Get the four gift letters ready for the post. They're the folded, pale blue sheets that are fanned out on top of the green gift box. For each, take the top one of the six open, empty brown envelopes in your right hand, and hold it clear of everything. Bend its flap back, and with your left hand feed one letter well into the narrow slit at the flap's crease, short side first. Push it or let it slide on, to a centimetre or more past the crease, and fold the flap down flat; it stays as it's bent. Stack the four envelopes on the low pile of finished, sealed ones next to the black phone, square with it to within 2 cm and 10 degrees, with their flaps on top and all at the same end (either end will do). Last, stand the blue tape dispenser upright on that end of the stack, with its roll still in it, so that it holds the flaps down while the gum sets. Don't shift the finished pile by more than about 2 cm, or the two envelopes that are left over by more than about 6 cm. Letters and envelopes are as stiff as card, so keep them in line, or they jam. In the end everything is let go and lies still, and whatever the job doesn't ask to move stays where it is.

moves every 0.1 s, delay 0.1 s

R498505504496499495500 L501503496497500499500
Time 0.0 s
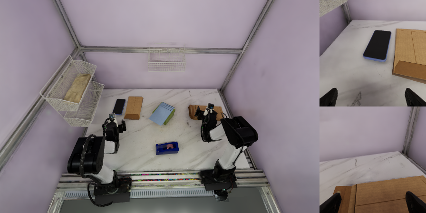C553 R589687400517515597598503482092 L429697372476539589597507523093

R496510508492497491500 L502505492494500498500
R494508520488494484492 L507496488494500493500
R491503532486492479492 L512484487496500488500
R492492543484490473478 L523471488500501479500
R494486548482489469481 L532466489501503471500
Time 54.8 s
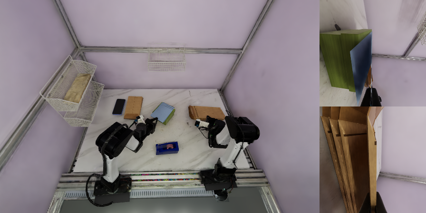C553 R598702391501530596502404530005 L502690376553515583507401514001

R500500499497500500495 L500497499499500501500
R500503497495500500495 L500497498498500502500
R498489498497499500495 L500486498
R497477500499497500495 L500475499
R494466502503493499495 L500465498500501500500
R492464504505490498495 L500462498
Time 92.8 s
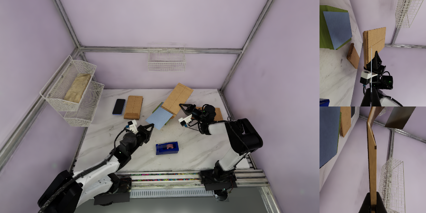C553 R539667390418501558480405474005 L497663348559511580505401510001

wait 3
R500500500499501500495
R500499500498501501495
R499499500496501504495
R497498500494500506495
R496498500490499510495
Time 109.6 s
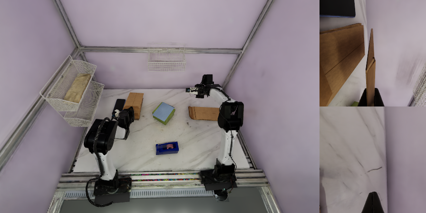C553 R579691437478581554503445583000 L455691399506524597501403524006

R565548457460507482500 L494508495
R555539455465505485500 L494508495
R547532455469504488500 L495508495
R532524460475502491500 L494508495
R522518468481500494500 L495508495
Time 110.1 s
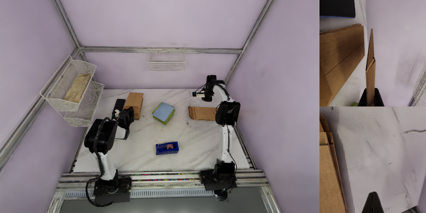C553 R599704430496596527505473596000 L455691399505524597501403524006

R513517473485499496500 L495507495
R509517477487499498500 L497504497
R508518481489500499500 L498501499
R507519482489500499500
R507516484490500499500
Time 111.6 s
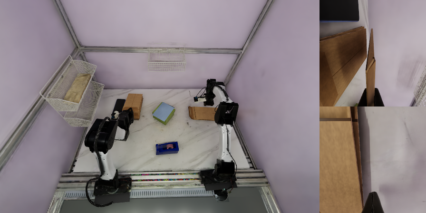C553 R602711423499599511503489599000 L454692398504524597500403524006

R499501500
hold
R499500502
R499499502
R499499502
R499499502
R499500502
R499500502
hold
R500500501501500500540
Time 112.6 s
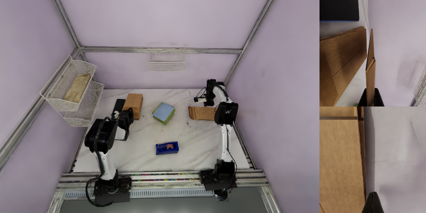C553 R602711422499599510503490599000 L454692398504524597500403524006

R500500501501500500540 L500500500501500499495
R500500500501500500540 L500504499
R499501499500500500537 L500507499
R499500498500500500529 L500507499
R500498497499501500512 L500503500502500500495
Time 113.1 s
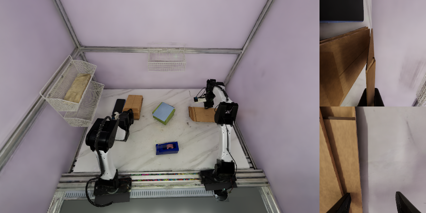C553 R603712424499599513503487599069 L454696397504526597500403526006

R500499493 L501500500501500500495
R500499493 L501501499
R499499494 L500505498497500500514
R500500495 L500508498494500500506
R500499496 L500511497490500501516
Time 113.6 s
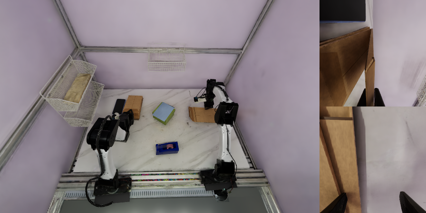C553 R602712423499599511503489599075 L454697397503527596500404527015

L500511497487500501508
L501506498486500501519
L501497501487500500513
R500498501 L501491503488500500516
R500498501 L501494501487500500510
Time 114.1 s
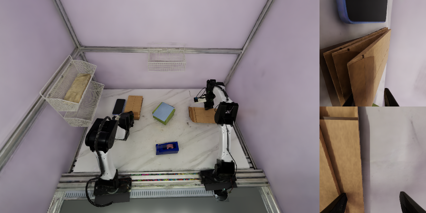C553 R602712422499599510504490599075 L453704395503543590501410543037

R500498501 L501497499486500500505
R500499501 L500499498486500500500
R500499502 L501497497487500500500
R500499502 L500494497488501500500
R500498502 L500494494488501500500
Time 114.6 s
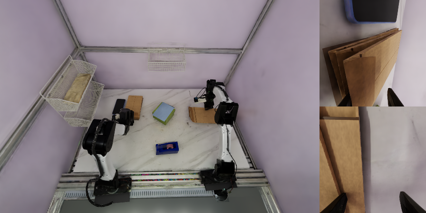C553 R603712422499599510504490599075 L453705395502558582501418558044

R500498502 L500494491489501500500
R500499502 L501493490490500500500
R500499502 L501490491491500500500
R500499502 L502487494493500500500
R500499502 L502484497495500500500
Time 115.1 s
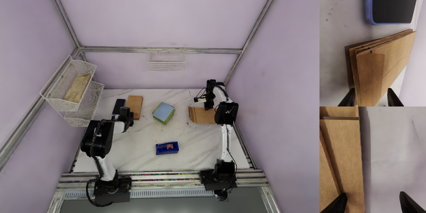C553 R603712422499599510504490599075 L453707392502568573501427568044

R500499502 L502483498497501500500
R500498502 L502484500
R500498502 L503484501
R500499502 L503483503
R500499502 L502482504
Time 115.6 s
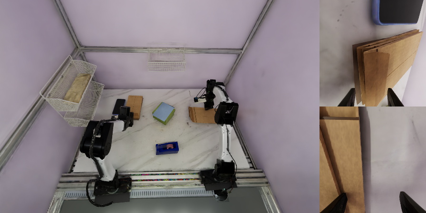C553 R603712422499599510504490599075 L453707390502572569502431572044

R500499502 L503481505
R500499502 L502483504
R501499502 L502489502
R501499502 L502498500
R500499502 L501503499
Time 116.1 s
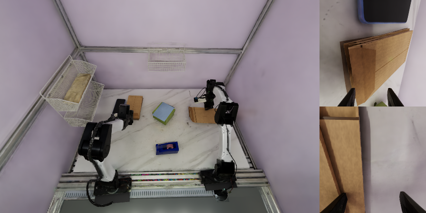C553 R603712422499599510504490599075 L453702391502570571501429570044

R500499502 L500503499
R500499502
R500499502
R500499502
hold
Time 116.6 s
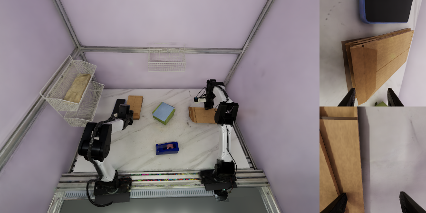C553 R603712423499599511504489599075 L453702391502570571502429570044

hold
R500502499
R500502498
R500502498
R500496499500499500500 L500500497499499500500
R500490500502499500500 L500498494498499500500
R500478503505500500500 L502488491500500499500
R499466505507500500500 L504476489502501499500
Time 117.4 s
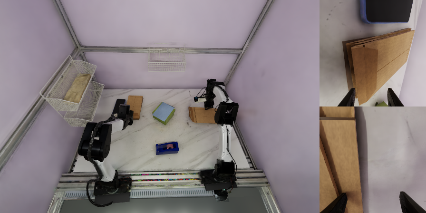C553 R603711423499599512504488599075 L453703390502571570502430571044

R499453510512499499500 L511464488508504497500
R500446515516499499500 L518459486511507496500
R500442520521500499500 L526467483514511495513
R500445524524500499500 L530471485518514495513
R500459523525500499500 L534474487521516494519
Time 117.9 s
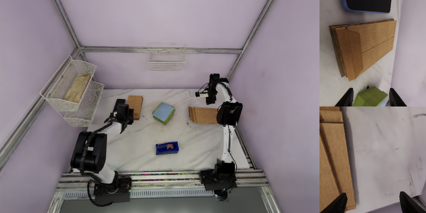C553 R603694428501596530503470595075 L459689386511561579504421561056

R500471524526500499500 L537471490524517494513
R499482520527500499517 L542468493527517493519
R499485520529500499517 L545465494529518492513
R498483515531500499509 L546468494529518492519
R498478513534500499500 L545471494529517492513
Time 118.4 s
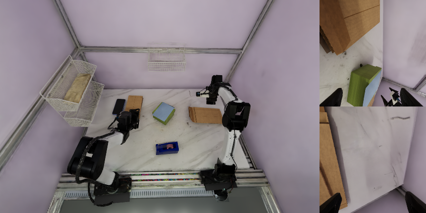C553 R603693428502588548503452588091 L472685381531541586508409541082

R497473506535500499500 L544484494525515493508
R496470502536500500500 L543494492521513494500
R495468494536500500500 L541497492516510495500
R494467488536500500500 L540497492514508495500
R493466479536499500500 L535496492511505496500
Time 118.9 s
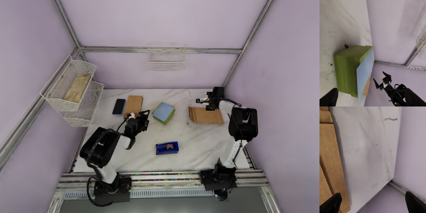C553 R602694420503571571502429571091 L490686378549522584508402520092

R493464474536499500500 L530498493508502497500
R492464465536499501500 L519497496506500498500
R492464460536499501500 L512495500505498498500
R491474452531498501500 L504494503504497498500
R491483447527498501500 L500494504503497498500
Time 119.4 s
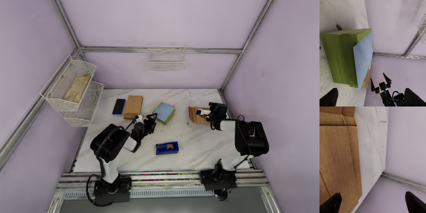C553 R600694398504546589501411546091 L501688375554517582508401515092

R491490452521498501500 L500494502503498498500
R492494457517498502500 L500495502502499498500
R493488476516498502500 L500495502502499498500
R494483488515498502500 L500496501502499498500
R495483499514499501500 L500496501
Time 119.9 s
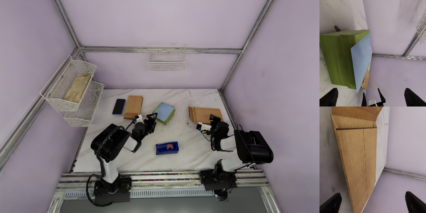C553 R599698380503536593501407536091 L501687375553516583508401514092

R496492501510499501500 L500498501
R496504500506499502500
R498508498504499502500
R498504498504499502500
R497499498505499501500
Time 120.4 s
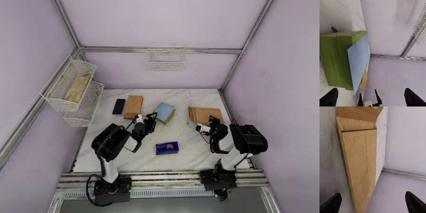C553 R598703380502536593501407536091 L501686375553514584506401512092

R497493500506499501500
R498493499505500501500
R498493499504500501500
R498494498504500501500
R498494498503500501500
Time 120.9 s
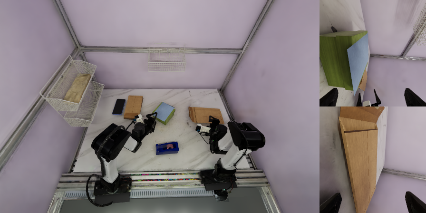C553 R598703381502534594500406534091 L501686375553514584506401513092

R498494498503500501500
R499496498503500501500
R499495499503500501500
R500496500
hold
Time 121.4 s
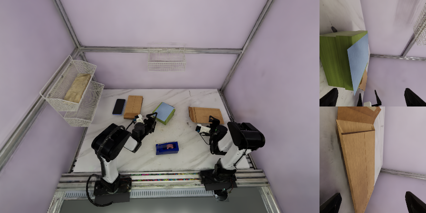C553 R598701380502531595501405531091 L501687375553514584506401513092

hold
R500502500
R500502500
R500503500
hold
hold
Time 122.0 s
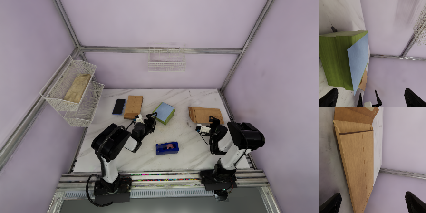C553 R598701380502530595501405530091 L501687375553514584506401513092

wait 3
R500500501 L501501501
R499500502 L501501501
R497504503499500500500 L504504504
R496507505 L506507506
R496506506499500500500 L508509510
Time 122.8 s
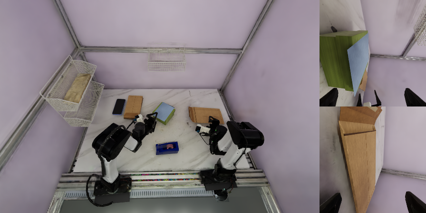C553 R597703380501533595501405533092 L502688376553515583507401513092

R498503507 L509507513
R500499508 L509501515
R501501509500501500500 L509496516
R501500514 L506496511
R501501517 L503499508
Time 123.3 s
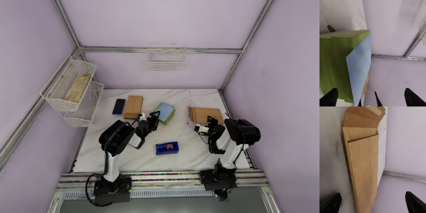C553 R596704383500532595501405532092 L506689382554513583506401512092

R501503519 L500503503
R501505519 L499505501
R501504515498501500500 L499505501
R501503512 L499504501
R501504506499501500500 L499504500
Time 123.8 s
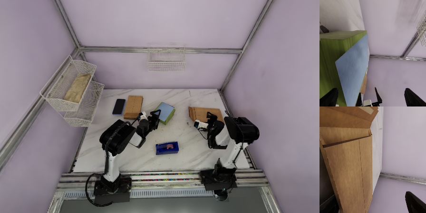C553 R596703390500530595501405530092 L507689383554513583506401511092

R501504503 L498504500
R501504501 L499504500
R501501501 L499503500
R501500501501501500460 L499502500499500500460
R501500501501501500460 L500501500500500500460
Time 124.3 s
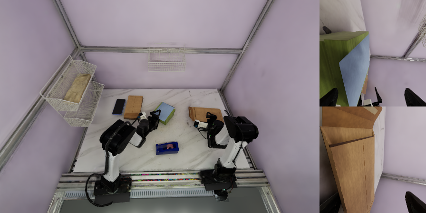C553 R596704390500531595502405531073 L506690383553514584506401513075

R501499501501501500460 L500500500500500500460
R501498501501501499460 L500500500500500500460
R501498501501501500460 L500499500500500500460
R501499501500501500477 L500499500500500500475
R501499501500501500494 L500499500500500500493
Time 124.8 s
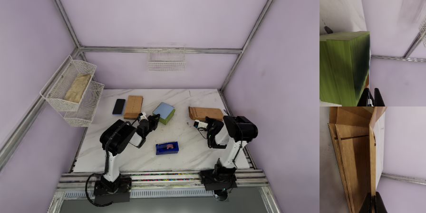C553 R596704391500530595502405530005 L506690383553515583507401513001

hold
hold
hold
R501503498497501499496 L499498500499500500500
R500505497494500499496 L499498499498500501500
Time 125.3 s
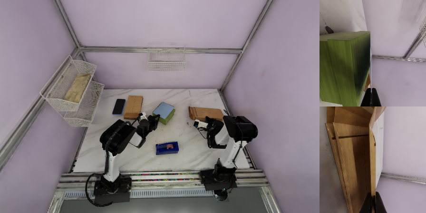C553 R596704391501530595502405530005 L506690383553515583507401514001

R499494497495499499496 L500488499
R498484497496498499496 L500477499
R496472499501495499496 L500467499500501500500
R493465502504492499496 L500459499
R490470503506488497496 L500462495502502499500
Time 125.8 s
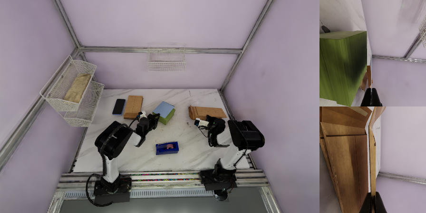C553 R596696391500530595501405530005 L506683382553516583507401515001

R487474503507483496496 L499468492
R477478503508479495496 L497476486501502499500
R466475504510475494496 L497481481
R450467507513471494496 L495484473500503500500
R440462508516469493496 L494487468499503500500
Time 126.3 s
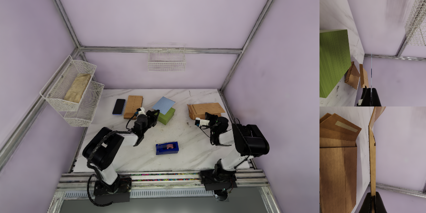C553 R589690392481525595492403524005 L505671378554513583506401512001

R428458507517467493496 L491489463
R424459504518467493496 L490491460499502501500
R424461501517467494496 L488494455
R425464497517468494496 L485495454499502501500
R431469493516469494496 L485495454
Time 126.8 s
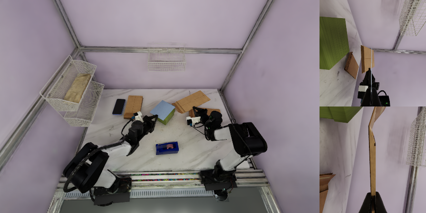C553 R563678395449512585482402503005 L502666364557512581506401511001

R436473489515470494496 L485496456500502500500
R451477486514473494496 L490499465
R463481485512476495496 L491503474499501501500
R477489487509482496496 L495508487
R484495489506487496496 L496511493497499502500
